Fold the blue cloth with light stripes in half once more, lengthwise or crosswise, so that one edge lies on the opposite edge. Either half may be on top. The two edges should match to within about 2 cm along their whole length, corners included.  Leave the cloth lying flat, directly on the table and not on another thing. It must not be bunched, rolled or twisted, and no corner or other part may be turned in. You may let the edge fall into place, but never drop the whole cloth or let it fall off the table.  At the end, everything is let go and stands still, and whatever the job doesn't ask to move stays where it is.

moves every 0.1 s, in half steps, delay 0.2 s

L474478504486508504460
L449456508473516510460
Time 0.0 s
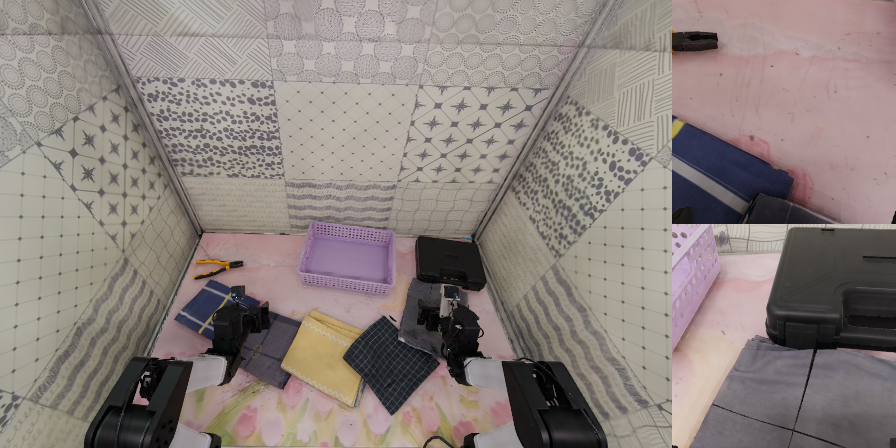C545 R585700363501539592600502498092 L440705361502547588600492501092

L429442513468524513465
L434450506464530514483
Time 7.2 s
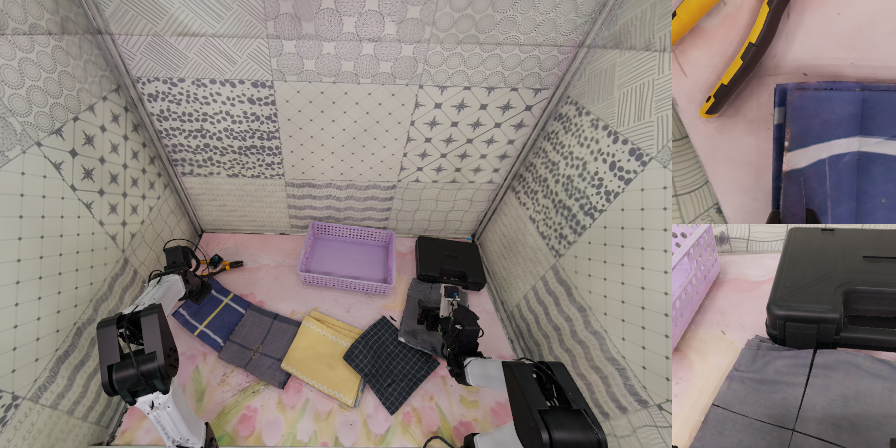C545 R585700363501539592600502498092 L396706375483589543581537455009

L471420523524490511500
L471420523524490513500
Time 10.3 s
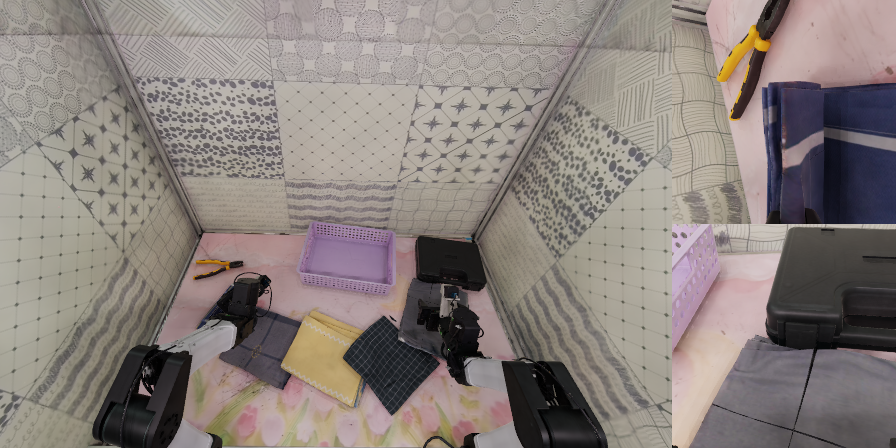C545 R585700363501539592600502498092 L427702364451557566554579472009

L513554476506492515500
L503538481506492511500
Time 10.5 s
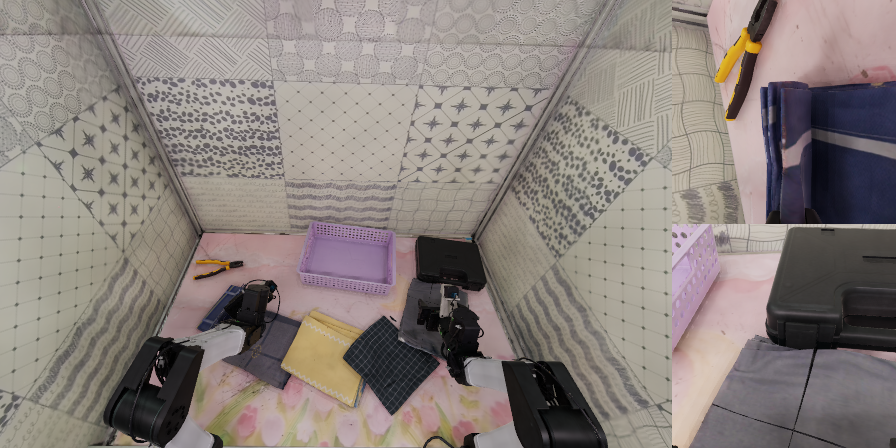C545 R585700363501539592600502498092 L430708362448554566550582473009

L494520485505492507500
L490516485503492506500
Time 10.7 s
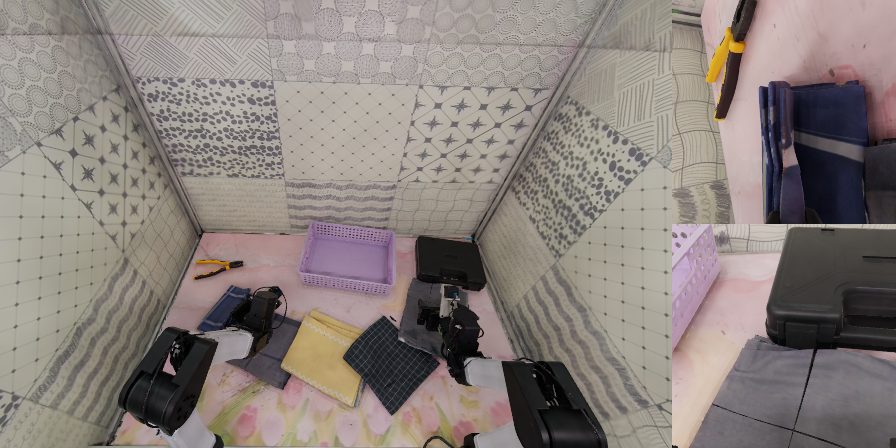C545 R585700363501539592600502498092 L431710362447552567549583474009

L491518483499494504515
L491524479495496505515
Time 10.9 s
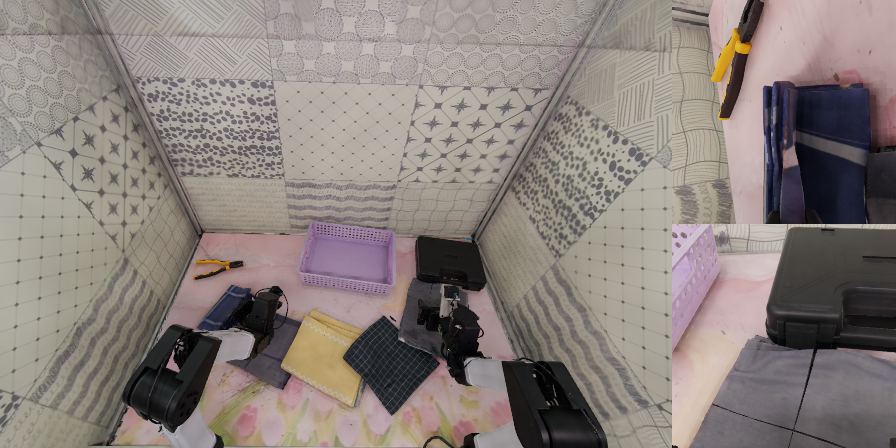C545 R585700363501539592600502498092 L431709362446549568549584478009

L493526479493498505510
L492526477491498507500
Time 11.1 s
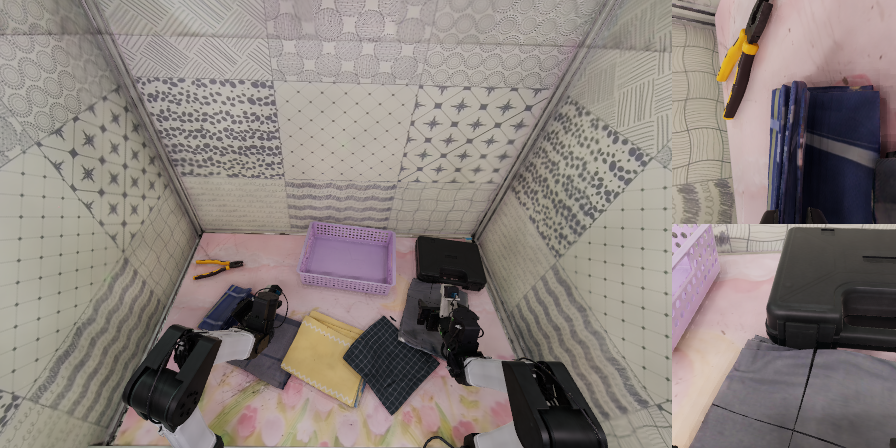C545 R585700363501539592600502498092 L431708363445549568550584480023

L493524481491498505500
L494516487495498505500
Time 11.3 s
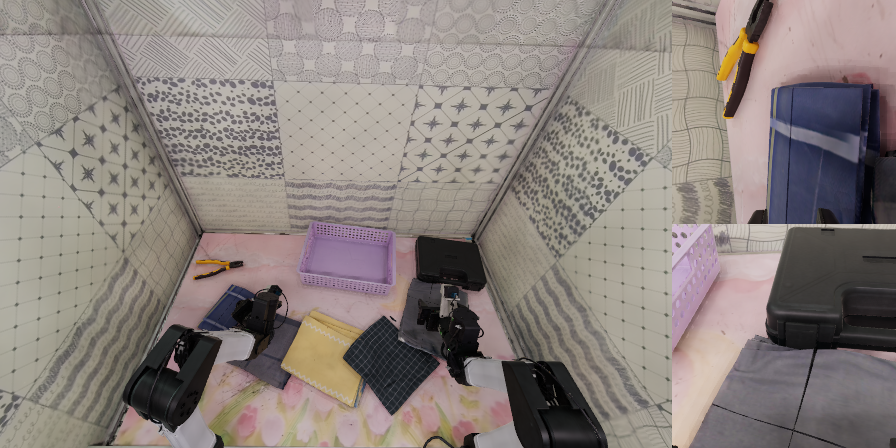C545 R585700363501539592600502498092 L431710361444549567549585478024

L505494491496498499506
L515476492495500495506
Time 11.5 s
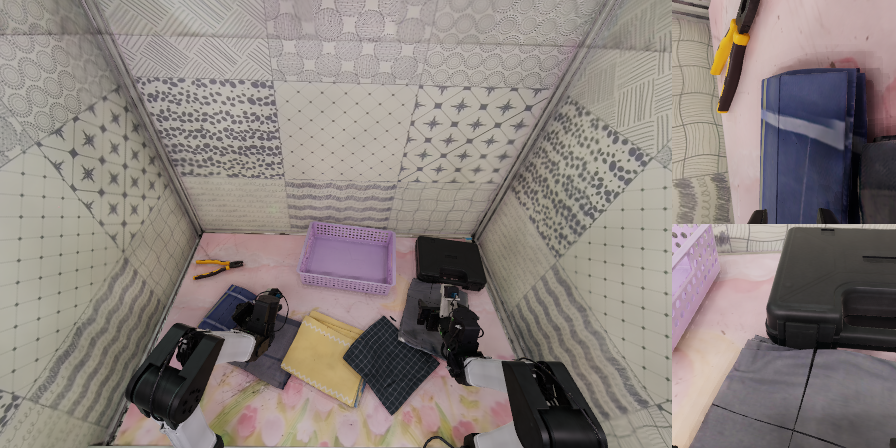C545 R585700363501539592600502498092 L430711360444549566548585478025

L524444500491500483528
L528408512490500473525
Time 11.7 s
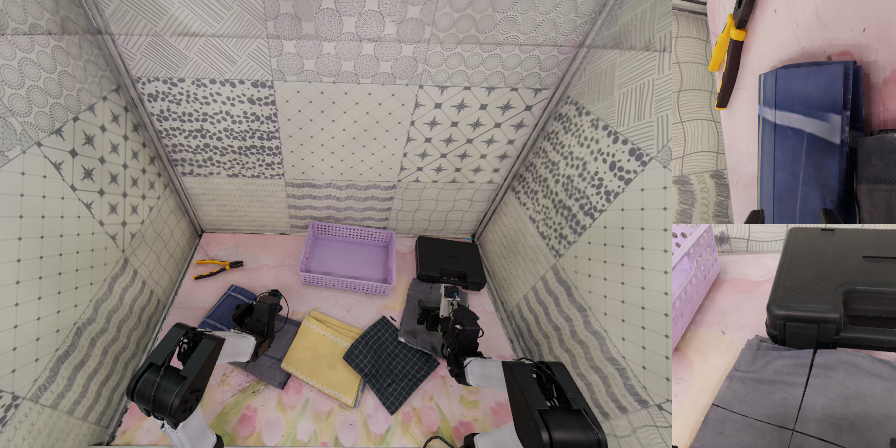C545 R585700363501539592600502498092 L431712359444551565548584476029

L528386522488500463540
L523392517480502461537
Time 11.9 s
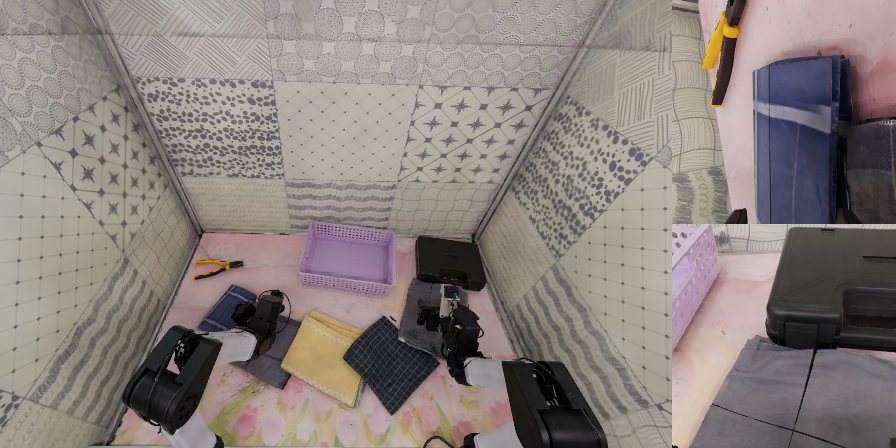C545 R585700363501539592600502498092 L433706361445553564552582476054

L512446496475504471523
L501490480475502483505
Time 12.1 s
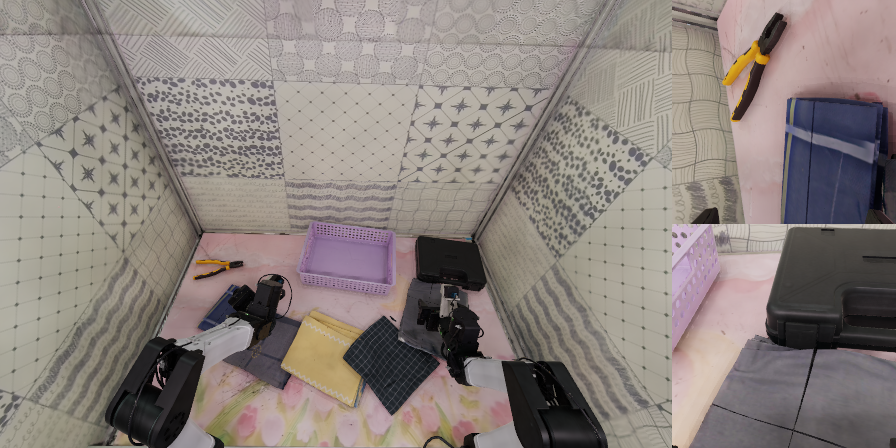C545 R585700363501539592600502498092 L436694366451557566560577478086

L499518470478504491500
L503510477485504494500
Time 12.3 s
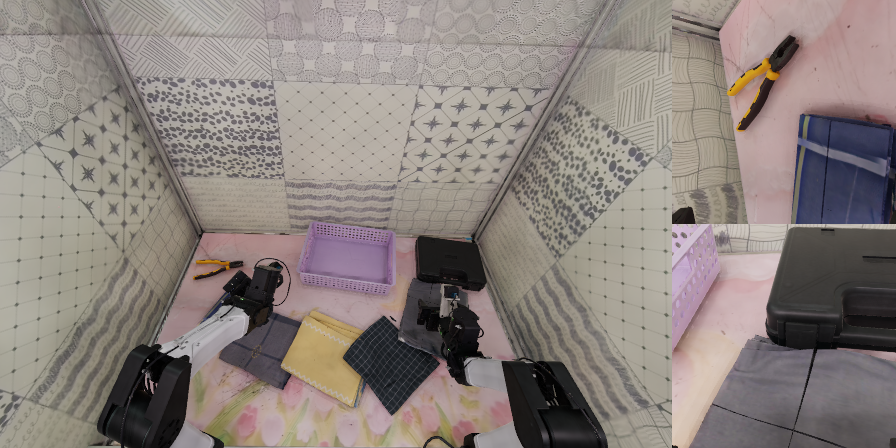C545 R585700363501539592600502498092 L436691366454562563563573475091

L502500490493504493500
L501496494495502495500
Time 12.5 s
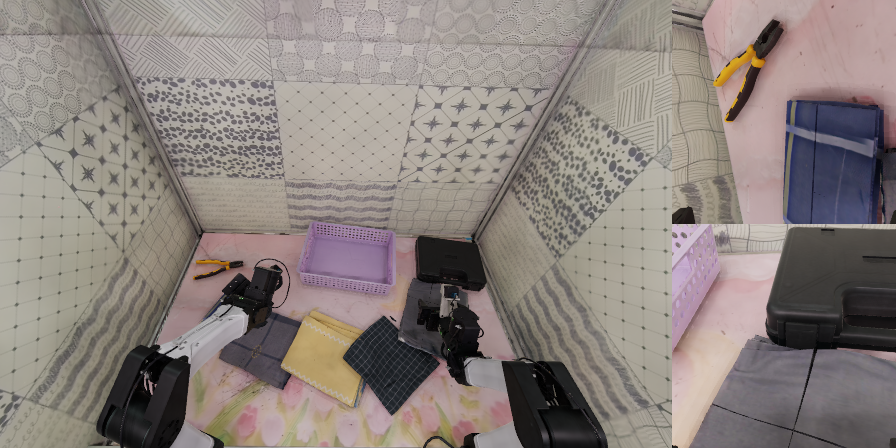C545 R585700363501539592600502498092 L436693364454566560564571470091

L502490498
L500486500
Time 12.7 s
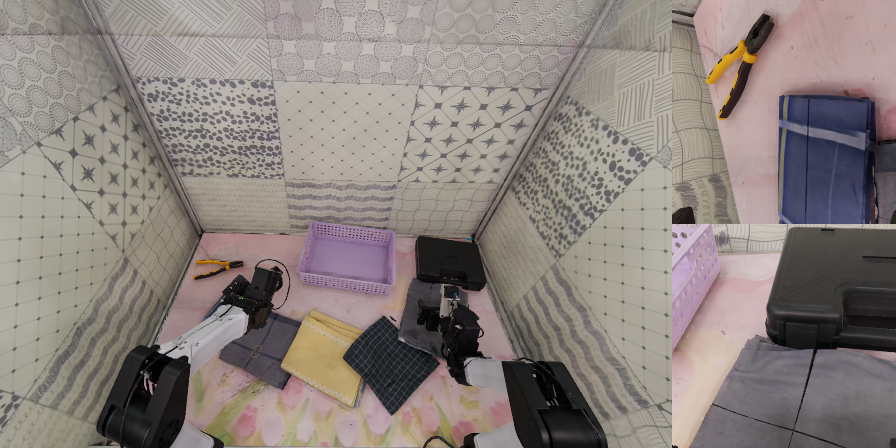C545 R585700363501539592600502498092 L436694363455567559564570469091

L501484504
L501484508506500497500
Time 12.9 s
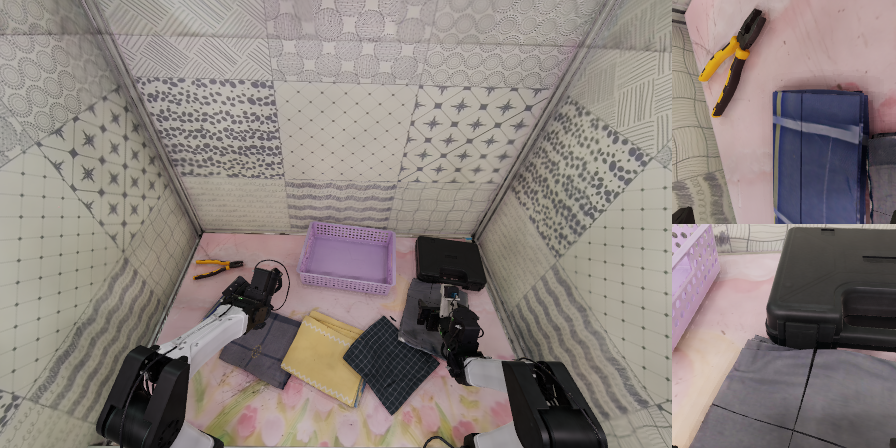C545 R585700363501539592600502498092 L436694362456568558564569467091

L501490506
L501496504
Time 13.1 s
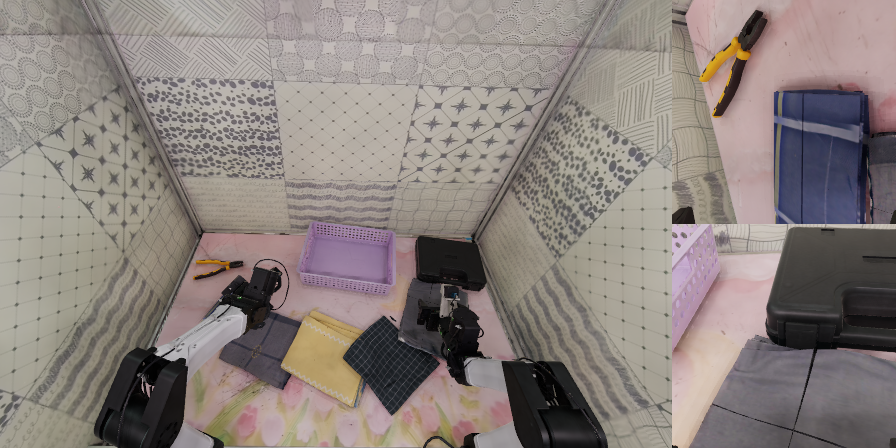C545 R585700363501539592600502498092 L436693362457568559565569468091

hold
hold
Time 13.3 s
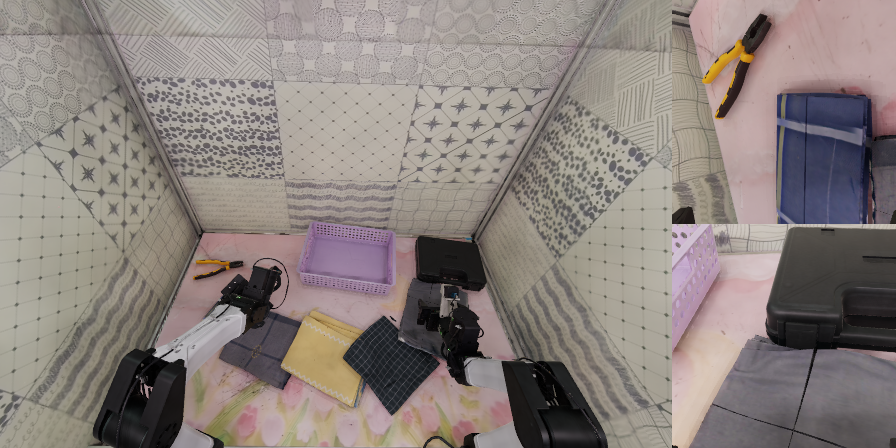C545 R585700363501539592600502498092 L436692363457568559565569469091

hold
hold
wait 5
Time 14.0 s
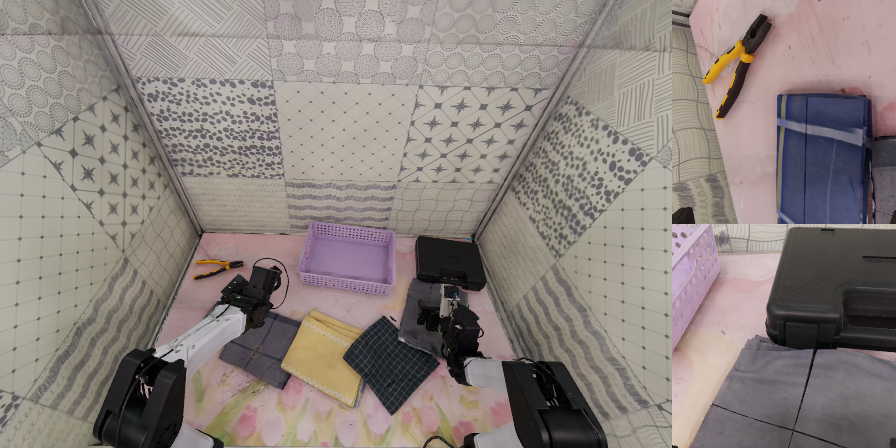C545 R585700363501539592600502498092 L436692363457568559565569469091

hold
hold
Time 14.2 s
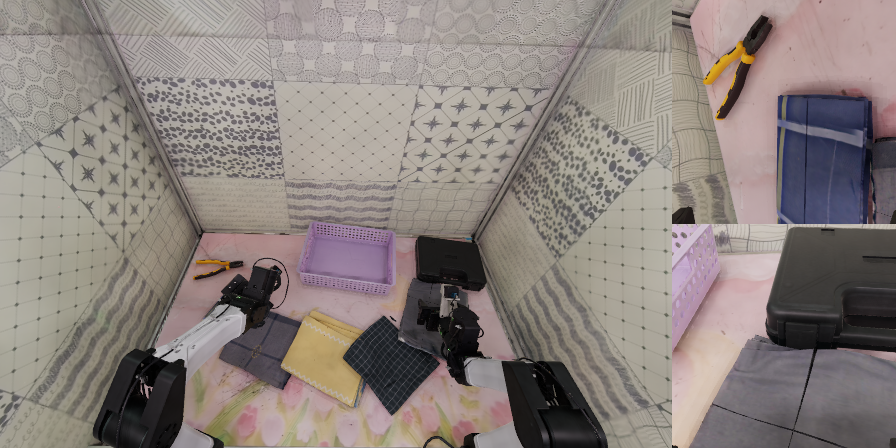C545 R585700363501539592600502498092 L437692363457568560565569469091

hold
hold
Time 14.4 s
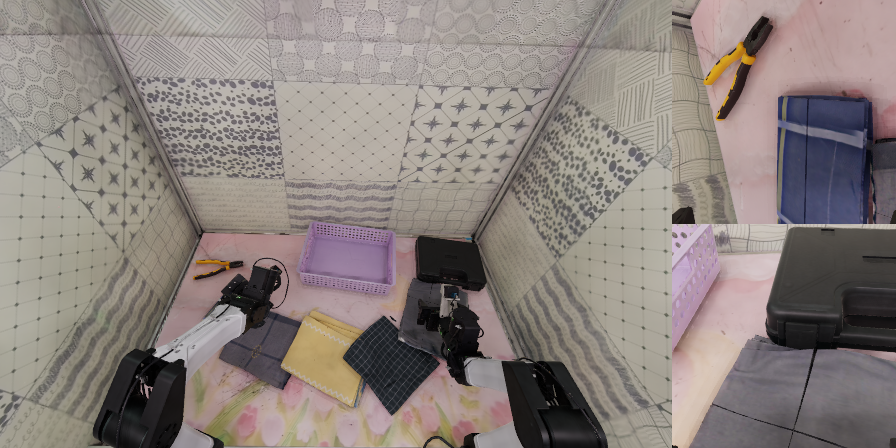C545 R585700363501539592600502498092 L437692363457568560565569469091

done
